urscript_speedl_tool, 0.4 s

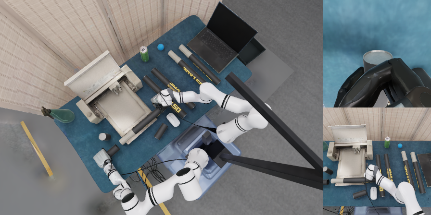R -16 1197 230, 2 65 -76, -49 67 56, 65, tips -28 86 126, -37 141 139, -36 83 85, -46 84 66, -63 80 59. L -360 1197 -82, 14 98 12, -66 0 75, 47, tips 7 91 121, 21 130 144, 23 80 81, 36 84 68, 53 80 60. Camera 1258, 0 98 20, 100 0 0

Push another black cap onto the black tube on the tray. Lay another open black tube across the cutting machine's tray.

speedl(in_tool([0.005, -0.004, -0.020, -0.55, 0.21, -0.33]), a=5) # right
rq_move(69) # right
set_thumb([0.000, 0.000, 0.000]) # right
set_index([0.000, 0.000, 0.000]) # right
set_middle([0.000, 0.000, 0.000]) # right
set_ring([0.000, 0.000, 0.000]) # right
set_little([0.000, 0.000, 0.000]) # right
speedl(in_tool([0.000, 0.000, 0.000, 0.00, 0.00, 0.00]), a=5) # left
rq_move(192) # left
set_thumb([0.000, 0.000, 0.000]) # left
set_index([0.000, 0.000, 0.000]) # left
set_middle([0.000, 0.000, 0.000]) # left
set_ring([0.000, 0.000, 0.000]) # left
set_little([0.000, 0.000, 0.000]) # left
